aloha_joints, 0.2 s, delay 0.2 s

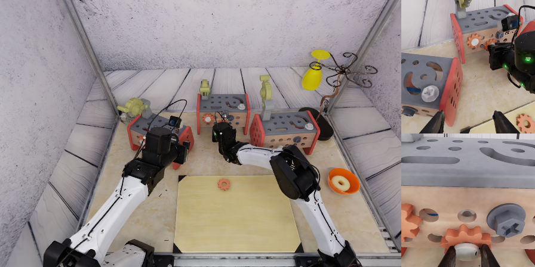R joints 39 140 99 16 35 16, 561 15 90, 94 -1 -33, -1 -100 -1, 26. L joints -19 65 51 -17 -1 0, 350 186 239, 82 -28 -50, -32 -95 0, 50. Camera -125 94 848, 65 2 -76, 1 -100 -2
[-0.324, 1.137, 0.891, -0.305, -0.009, -0.008, 0.53, 0.687, 2.441, 1.728, 0.277, 0.616, 0.280, 0.27]

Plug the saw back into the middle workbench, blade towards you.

[-0.324, 1.137, 0.891, -0.305, -0.009, -0.008, 0.53, 0.606, 2.556, 1.947, 0.196, 0.519, 0.223, 0.11]
